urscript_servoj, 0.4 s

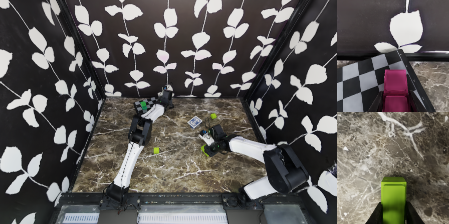R joints 25 87 42 -26 -3 -10, 270 -174 34, 28 18 -94, 55 -83 0, 31. L joints -23 153 129 -14 -20 -14, 654 91 68, 81 1 -58, 2 -100 0, 35. Camera -136 81 884, 64 -1 -77, 0 -100 2
servoj([0.4356, 1.5120, 0.7263, -0.4517, -0.0475, -0.1665]) # right
rq_move(171) # right
servoj([-0.4042, 2.6628, 2.2574, -0.2506, -0.3413, -0.2369]) # left
rq_move(160) # left

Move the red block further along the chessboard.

servoj([0.3479, 1.4406, 0.8495, -0.6412, -0.2391, -0.1306]) # right
rq_move(209) # right
servoj([-0.4030, 2.6480, 2.2605, -0.2748, -0.3361, -0.2372]) # left
rq_move(112) # left
